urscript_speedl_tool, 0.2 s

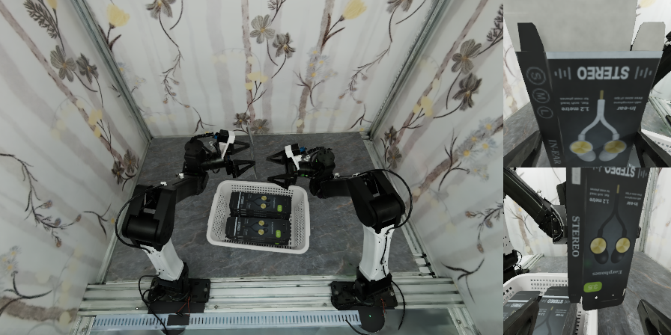R 58 677 520, -100 -6 0, 0 7 100, 94. L -20 621 541, 98 -3 21, 21 -11 -97, 90. Camera 883, -1 79 61, 100 2 0

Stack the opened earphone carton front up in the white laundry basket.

speedl(in_tool([0.003, 0.001, -0.004, 0.05, 0.03, -0.01]), a=5) # right
rq_move(1) # right
speedl(in_tool([-0.011, 0.011, 0.019, -0.13, 0.03, 0.03]), a=5) # left
rq_move(20) # left
